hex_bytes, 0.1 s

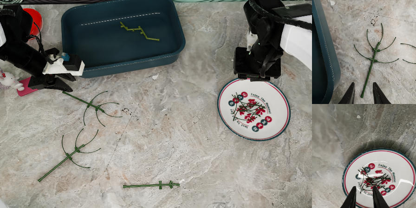R 226 616 390, 1 99 17, 99 1 -12, 27. L -240 641 387, 53 85 -3, -15 6 -99, 30. Camera 716, -1 89 45, 100 1 0

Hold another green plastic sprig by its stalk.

7EE8258047F57E980BB897E87E37F480C800808AD9
